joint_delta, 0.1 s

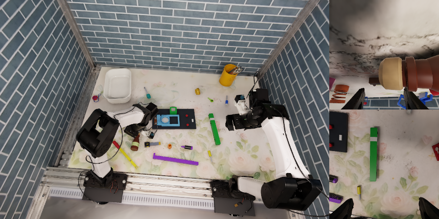R joints 1 75 72 -70 -3 -11, 268 -294 195, 28 6 -96, 21 -98 0, 92. L joints -32 104 60 -53 -28 74, 274 229 33, 15 45 -88, -95 30 0, 58. Camera -107 35 911, 51 2 -86, 7 -100 2

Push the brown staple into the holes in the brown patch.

L513508490538498514501
